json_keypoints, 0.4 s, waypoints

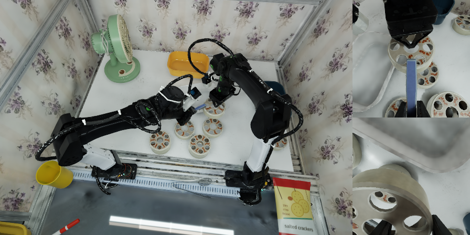R 313 -159 149, -2 -1 -100, 70 -71 0, 42. L 225 -36 209, 44 -67 -60, -84 -55 0, 10. Camera -196 8 894, 49 3 -87, 7 -100 0
{"right": {"points": [315.3, -157.7, 269.4, 291.3, -137.3, 149.5, 334.8, -181.4, 149.3]}, "left": {"points": [172.4, 44.6, 280.3, 212.5, -44.1, 208.7, 237.5, -27.6, 208.6]}}

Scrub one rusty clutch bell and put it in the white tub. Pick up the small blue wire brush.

{"right": {"points": [315.2, -158.7, 271.9, 308.1, -152.2, 151.9, 321.0, -167.5, 152.0]}, "left": {"points": [169.3, 46.6, 270.1, 211.3, -36.9, 194.2, 228.1, -26.0, 194.1]}}
